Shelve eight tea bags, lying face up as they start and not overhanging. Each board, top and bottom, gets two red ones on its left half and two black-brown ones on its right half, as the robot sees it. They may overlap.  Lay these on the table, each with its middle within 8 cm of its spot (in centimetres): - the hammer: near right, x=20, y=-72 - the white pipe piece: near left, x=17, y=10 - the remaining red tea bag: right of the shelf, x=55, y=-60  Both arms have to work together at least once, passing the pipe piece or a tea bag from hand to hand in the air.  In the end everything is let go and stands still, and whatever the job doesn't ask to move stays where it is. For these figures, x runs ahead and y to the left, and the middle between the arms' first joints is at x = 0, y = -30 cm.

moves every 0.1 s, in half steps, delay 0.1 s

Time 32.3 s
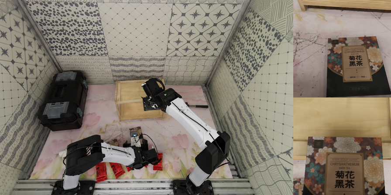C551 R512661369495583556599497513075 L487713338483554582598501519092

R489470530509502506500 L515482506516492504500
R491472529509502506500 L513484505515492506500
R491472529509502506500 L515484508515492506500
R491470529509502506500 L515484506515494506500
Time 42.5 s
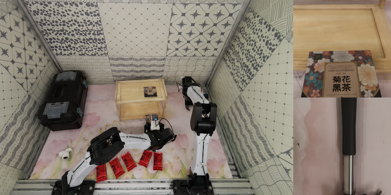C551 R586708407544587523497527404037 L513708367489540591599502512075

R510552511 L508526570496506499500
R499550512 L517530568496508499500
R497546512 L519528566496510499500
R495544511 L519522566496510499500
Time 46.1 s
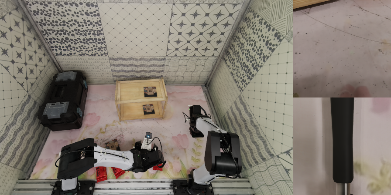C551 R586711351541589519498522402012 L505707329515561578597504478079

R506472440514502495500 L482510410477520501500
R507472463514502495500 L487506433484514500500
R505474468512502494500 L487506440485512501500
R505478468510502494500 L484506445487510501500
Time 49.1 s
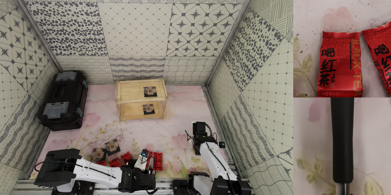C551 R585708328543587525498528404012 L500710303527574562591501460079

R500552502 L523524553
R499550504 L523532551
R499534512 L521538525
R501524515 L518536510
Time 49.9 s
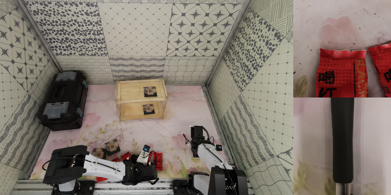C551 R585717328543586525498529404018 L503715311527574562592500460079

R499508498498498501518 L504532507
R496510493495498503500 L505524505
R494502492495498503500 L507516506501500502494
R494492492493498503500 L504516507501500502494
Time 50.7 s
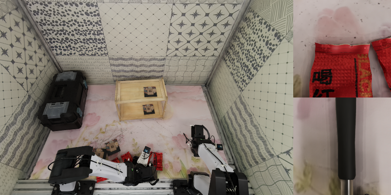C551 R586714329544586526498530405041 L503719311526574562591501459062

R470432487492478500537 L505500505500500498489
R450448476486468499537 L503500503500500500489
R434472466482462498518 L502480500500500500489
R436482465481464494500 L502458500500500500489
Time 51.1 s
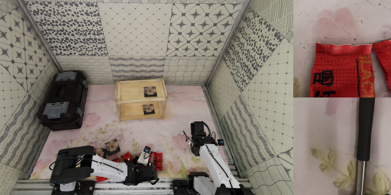C551 R581704329542585532509531405078 L503720311527574562591501460050

R446486469485468492500 L496430507500504500489
R454488475489474493500 L492406515500506498494
R466486480493482494500 L490402518501506496494
R469488483495482495500 L485404527503508497494
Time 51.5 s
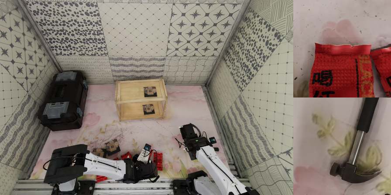C551 R571703326538586534529523407078 L503712313527574562591502459050

R467488484497482495500 L478414532502512500504
R468490486497482495500 L474422533501512502500
R468492486497480495500 L477416538502514500500
R468492486497480493500 L479414536502516499500
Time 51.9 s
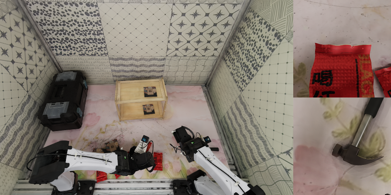C551 R564703324535586537541521411078 L500700319529573562590502456050

R470494487497482493500 L479418536501518496500
R471496485496482493500 L479416538501518496500
R473496485496482493500 L479414538503520497500
R473496485497480493500 L484418535503520497500
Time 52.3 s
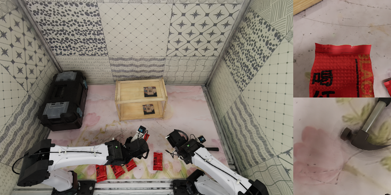C551 R558703322532585541553520418078 L496690327532572561588502452050

R473494485497480493500 L481418537503520497500
R473496483498480491500 L481416539503522495500
R475496484498480491500 L479420536501522494500
R475496484498480491500 L479418538504522493500
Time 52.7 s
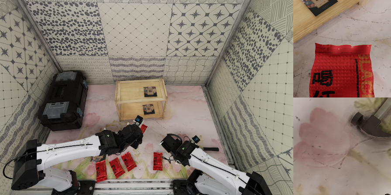C551 R552704320529585544564517425078 L491680336536571560585502447050

R475496484498480491500 L479416538504524493500
R475496484498482491500 L480422534504524493500
R475496484498480491500 L477422538504524493500
R473494483498480491500 L475422537504526493500
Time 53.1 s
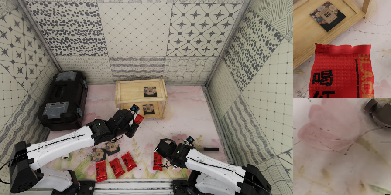C551 R547705318526584547574514434078 L487671345540571558581502442050

R475492484499480494500 L477426536504524493500
R473492483500480492500 L475432537504526491500
R474494481500478492500 L474442539504526493500
R475494484500480492500 L477452538503526495500
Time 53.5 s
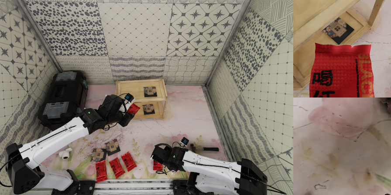C551 R542705315522584550582511444078 L480662354545569557578501437050

R474494481502480492500 L477460544503526495500
R472492481502478492500 L477466544501528494500
R472492481502480492500 L476468542502526492500
R472492481502480492500 L473472545504526493500
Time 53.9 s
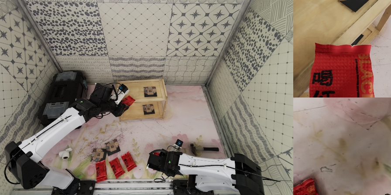C551 R536706312518583553590508456078 L473657365549568554573501432050

R470494481502480492500 L473476545504526491500
R472494481502480492500 L476480542504526491500
R470494479504480493500 L475486546504526491500
R467494476503478495500 L476486548504526491500
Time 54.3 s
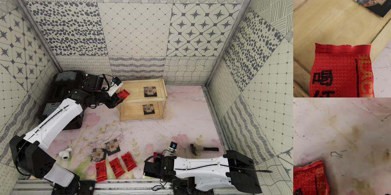C551 R531707308515582555595505468078 L465657375553568551569500428050

R469494476503480495500 L481486545504526491500
R469494476503480497500 L487486548504524491500
R468494478503482497500 L496486542504522491500
R470494479503484497500 L503484540504520491500
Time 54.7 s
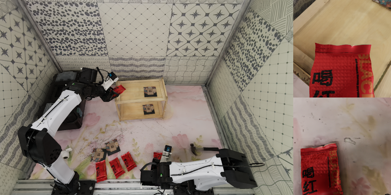C551 R526707304510581557598502480078 L458658386557567548564500423050

R475494482503486497500 L503484531504518491500
R484494488502492499500 L507484516504516491500
R488494491502494499500 L514482509504514491500
R488492491503494497500 L521482507502512492500
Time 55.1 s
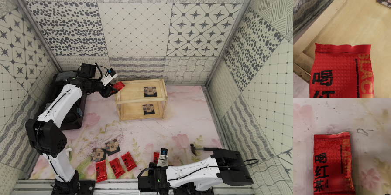C551 R523708301506581559599501488078 L457659392560566546561500420050

R486492489503494497500 L524480512502512492500
R488492489502494499500 L524484512502510492500
R492492492 L521486507500510492500
R492494492502496499500 L521486505500508492500
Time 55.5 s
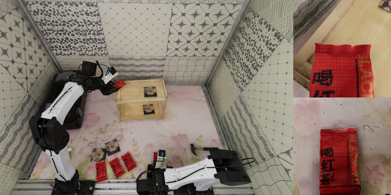C551 R521708299505580559600501491078 L458658396561565545559500419050

R492494492503494497500 L521484507502508492500
R491494494503496497500 L519484505502508492500
R495492497 L518484500502508492500
R496490499 L517484496502508492500
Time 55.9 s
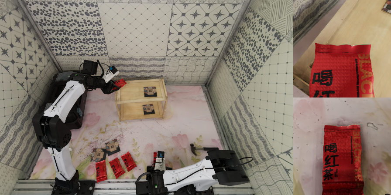C551 R520708298504580560600500494078 L458658398562565545558500419050

R499492498 L516484491502508492500
R499492498 L516484491502508492500
R500492498 L516484491502506492500
R502492500 L516484491500506492500
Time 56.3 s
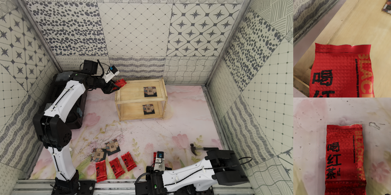C551 R519708298503580560600501494078 L459658398562565544558500418050

R506494501 L514484493501506494500
R508498502 L512486494501504496500
R506498501 L509490496
L505496497
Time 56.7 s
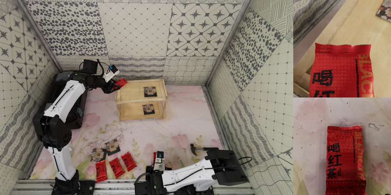C551 R519707298504580560600500494078 L460657398565563543556499417050

hold
hold
hold
hold
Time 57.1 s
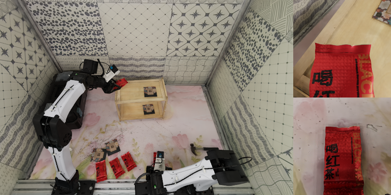C551 R520707298505579561600499494078 L461656397565563543555499417050

hold
R500514518 L517510514
R502528537 L537516527
R503540540 L555528537
R503546530 L562540543
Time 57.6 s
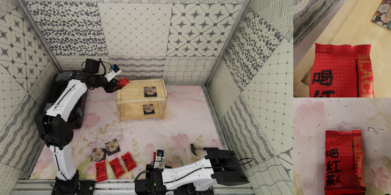C551 R520709301506579560600499492078 L464657399566562541554498416050

R492540515499494504500 L546538541
R490536506499496504500 L528532537504492501500
R493532504 L511520531506492501500
R497532503 L502514525506492501500
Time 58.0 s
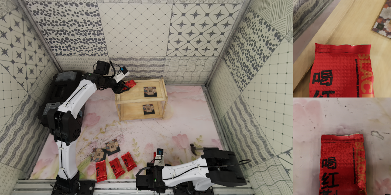C551 R520714303505580560600499493078 L473663403567563539553496415050

R501532502 L500514518504494501500
R501532502 L499516514501496502500
R501524502 L499518512501496502514
R501518502 L498520510501496502514
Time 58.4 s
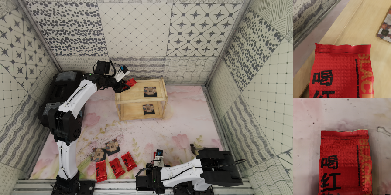C551 R519717303505580560600499493078 L473663404567562541554498416051

R503512503500498502494 L494506507501496502510
R505512503500498500494 L491496502
R508512502500498498489 L477478493
R507510504500500498489 L465464484
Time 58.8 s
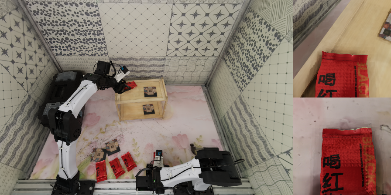C551 R519718303504580560600500494070 L473663404567562541554498416063

R505508503500500498489 L444458466501494504500
R503506503500500500489 L427450450503492505500
R502504500500500500489 L432446449505492503500
R502502500500500500489 L443446435505488503514
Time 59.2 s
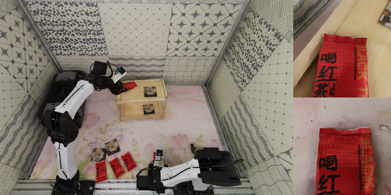C551 R520720304504580560600500494053 L467662400564565541556496418063

R500500500500500500489 L458458426503484507514
R500500500500500500489 L466474433501484506508
R500482500500500500489 L481472432502480509500
R500466500500500500494 L493476424500476508500
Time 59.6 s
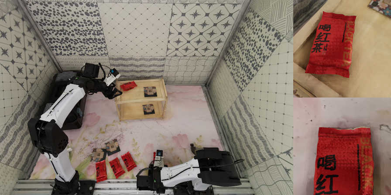C551 R520720304504580560600500494049 L461658390560566544561497421077

R500460500500500500494 L497480434500476508500
R505444515500500502494 L491488434501472506500
R515434532500502500504 L480500436500468508500
R519438533 L476510443500470508500
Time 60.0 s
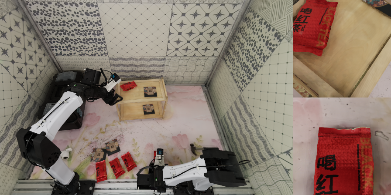C551 R520715305504580560600501493049 L462658378554570547568497427077

R524450545 L476510445501468506500
R532466557499498494500 L475510447503466507500
R533474561 L475514449501468506500
R533484561497494495500 L475514447501466506500
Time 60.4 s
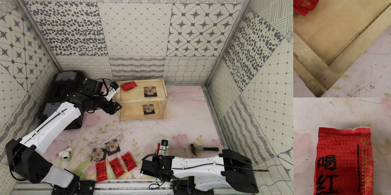C551 R526707314507579561599501487049 L461663367545575549576497435077

R529492562497490497500 L471518446501464506500
R521494558496490501500 L471520448501466506500
R515496561497488503500 L469520448499464506500
R509496566497486505500 L467522447499462506500
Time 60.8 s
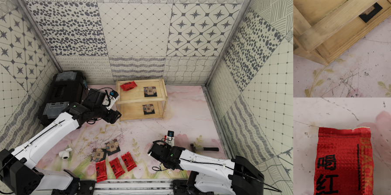C551 R535706325513579560599496483049 L460668357537578551583498444077

R505496565498488508500 L467524449499464506500
R503496568500486510500 L464530442496462507500
R501496574500486510500 L463534440494460507500
R500498570500488510500 L462532444494462507500
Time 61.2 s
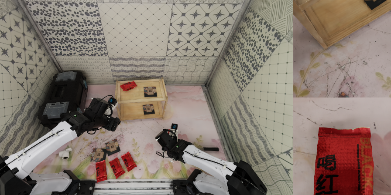C551 R541706335515580559598495481049 L459672348528580553590498456077

R498494578502488511500 L458536441494460507500
R494486589505488514500 L456536441494458507500
R489478592509488514500 L458536443494462507500
R489474598513490515500 L456538442494460507500
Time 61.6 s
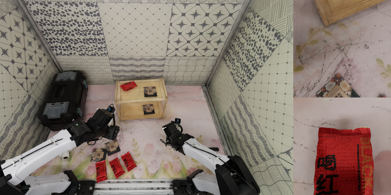C551 R548709344518582554598492480049 L457678338519583552595498468077

R490474603513490515500 L454540440494460507500
R491474599513492513500 L456538442494462507500
R490474604513492513500 L454538442494462507500
R490472606513492513500 L452538442494460507500
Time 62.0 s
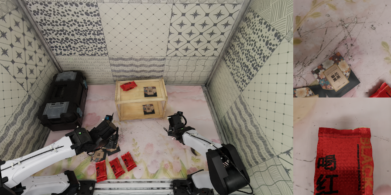C551 R552710356518583554597492479049 L456685328512587548598497481077

R492474603513492513500 L454538444496462507500
R494474605513494513500 L452538444496462507500
R492476605514494511500 L450540443496462507500
R491476601514494511500 L451536447498464508500
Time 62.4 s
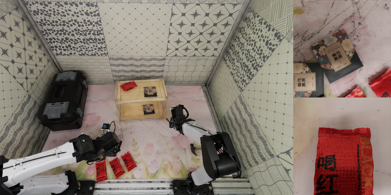C551 R555710368518583554597493478049 L454691318505589544600497494077

R490476603514494511500 L451538445498464508500
R491476607512494511500 L452538444498464508500
R490476603512496511500 L451538447498466508500
R489478598510496511500 L450538451500468508500
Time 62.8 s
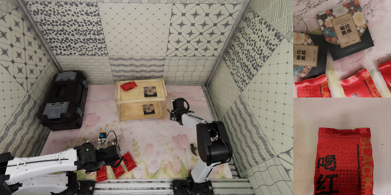C551 R557710382518582555597494477049 L452697308500592540600497506077

R488482586508496508500 L451536456500470508500
R488484579508494508500 L454532459500472508500
R486488567506494510500 L456528467500476508500
R485488546506494510500 L459520480500480508500
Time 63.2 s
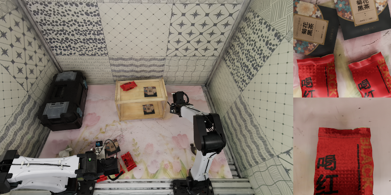C551 R558709394518581556597495476049 L450703300497593538598496517077

R484486543506496510500 L459516484502484511500
R484486541506496510500 L460514485502488511500
R483484545506496510500 L460516485501490513500
R484484541506496508500 L460516489501490515500
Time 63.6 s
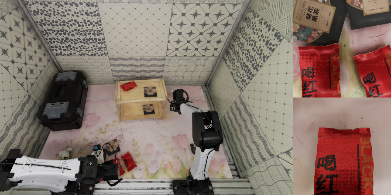C551 R559710398518581556597495476049 L449705297497593536597495523077

R485486538506496508500 L459514490501492515500
R485486538506496508500 L460514489501494513500
R485486538506496508500 L460512489501494513500
R486486536506496508500 L463510493503494513500
